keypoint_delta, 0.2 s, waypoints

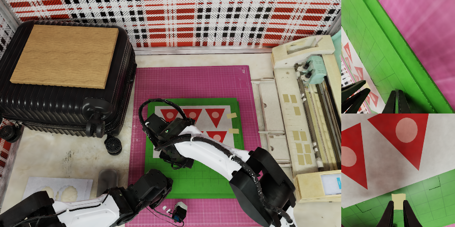R 0 863 282, 8 99 9, 93 -4 -35, 16. L -39 880 212, 47 75 46, -54 66 -52, 3. Camera 902, -3 89 46, 100 4 0

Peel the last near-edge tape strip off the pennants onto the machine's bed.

R569452522506498495477501508 L499502499496504496497504497
